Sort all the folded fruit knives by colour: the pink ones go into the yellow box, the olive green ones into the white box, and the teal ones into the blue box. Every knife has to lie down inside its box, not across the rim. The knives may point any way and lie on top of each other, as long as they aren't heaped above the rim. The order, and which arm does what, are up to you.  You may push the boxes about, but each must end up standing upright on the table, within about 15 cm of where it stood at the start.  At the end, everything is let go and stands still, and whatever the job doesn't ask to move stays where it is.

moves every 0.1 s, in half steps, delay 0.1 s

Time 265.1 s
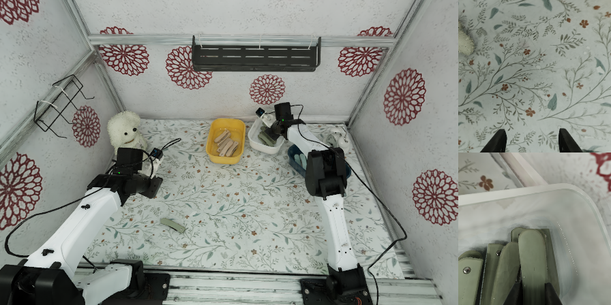C551 R552684437488570570566453558022 L431665354502583556590524462045

R513464559526496501490
R508460546524496501490
R508462542522496501490
R504458538522496501490
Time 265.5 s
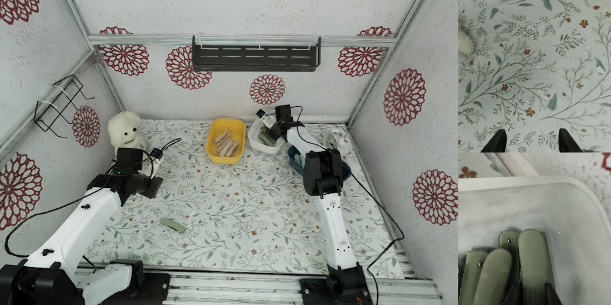C551 R554689442489568572565450557022 L431665354502583556590524462045

R500460540522498501490
R500462538520498501490
R502460536520498503490
R502456534520498501490
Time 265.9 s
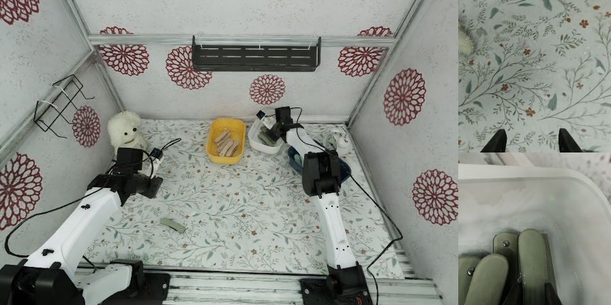C551 R554691444489567573565449556022 L431665354502583556590524462045

R503462532518498501490
R503466532518498501490
R505464528516500501490
R505462524516500501490
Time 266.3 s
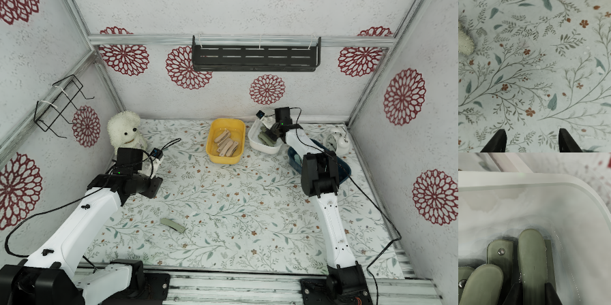C551 R554692446489565575564447555022 L431665354502583556590524462045

R505462522514500501490
R505462520514500501490
R505462520514500501490
R505462520514500501490
R505464518512498501490
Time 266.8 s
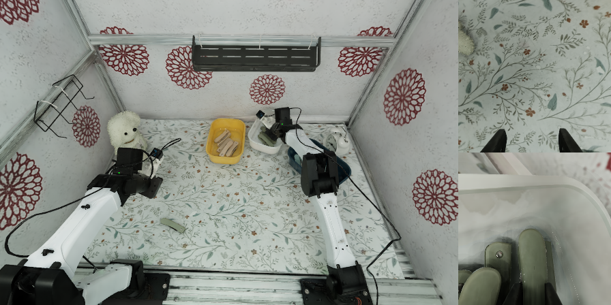C551 R554692447489564576565447555022 L431665354502583556590524462045

R503466516510498502490
R500472510508500502490
R496484504
R494498498
